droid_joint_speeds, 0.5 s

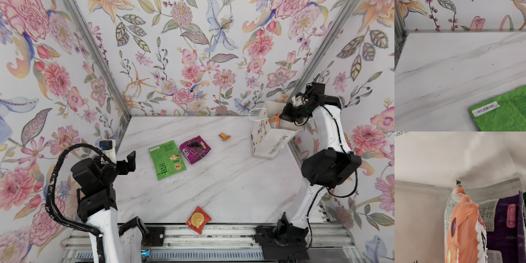R joints -15 119 129 -68 -17 14, 497 -389 247, 56 16 -81, -31 -87 -38, 5. L joints 32 40 40 -23 30 13, 267 374 259, 94 0 -34, 0 -100 0, 94. Camera -61 59 799, 64 0 -77, 0 -100 0

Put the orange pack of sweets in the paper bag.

[0.00, 0.00, 0.00, 0.00, 0.01, -0.01, 1.00, 0.00, 0.00, 0.00, 0.00, 0.00, 0.00, 0.00]
